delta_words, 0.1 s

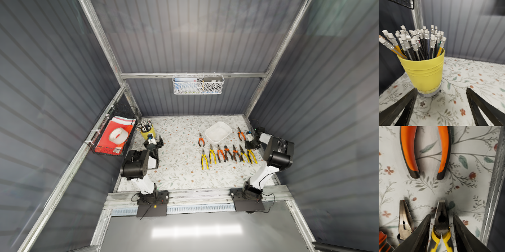R 512 865 482, 6 97 23, 100 -6 3, 39. L -288 766 509, -25 16 96, 96 -4 26, 89. Camera 884, 0 77 64, 100 0 0

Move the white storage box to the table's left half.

R left 1 up 4 near 2 tipnear 1 open 1 L right 0
